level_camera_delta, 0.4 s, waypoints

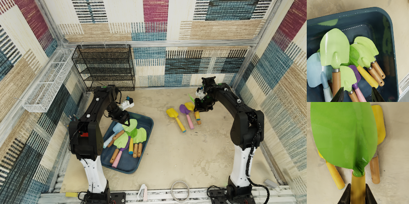R 258 770 574, -26 95 18, 97 25 6, 21. L -164 739 465, 35 93 -8, 76 -34 -55, 43. Camera 876, -1 77 64, 100 1 0

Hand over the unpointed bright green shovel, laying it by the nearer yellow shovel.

R564530500494504462479 L454511478507510531501
